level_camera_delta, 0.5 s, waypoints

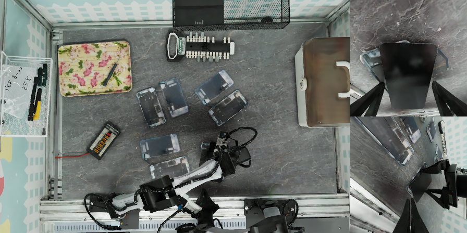R 112 1398 -163, 1 67 74, 44 -67 60, 0. L 167 1434 -45, 1 100 0, 98 -1 -19, 92. Camera 1457, 0 100 9, 100 0 0

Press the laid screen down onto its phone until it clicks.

R500500500500500500500 L496514499498500504501
